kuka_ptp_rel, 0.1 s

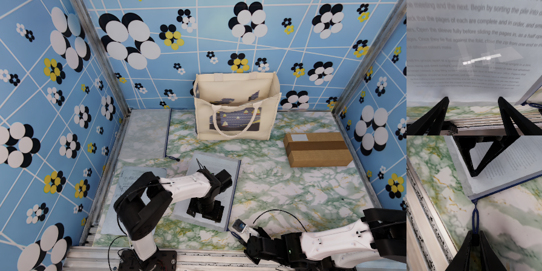R joints 87 77 19 2 20 27, 74 -35 14, 37 51 -78, 80 -59 0, 14. L joints -50 99 56 -54 5 -35, 154 103 20, -15 4 -99, -25 -97 0, 83. Camera -120 77 893, 61 4 -79, 1 -100 -4

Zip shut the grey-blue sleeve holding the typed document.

R: PTP_REL {A1 0.01, A2 -0.67, A3 0.34, A4 -1.00, A5 0.01, A6 0.00}
R: GRIP(4.6)
L: PTP_REL {A1 0.00, A2 -0.05, A3 0.04, A4 -0.10, A5 -0.01, A6 -0.01}
L: GRIP(83.4)
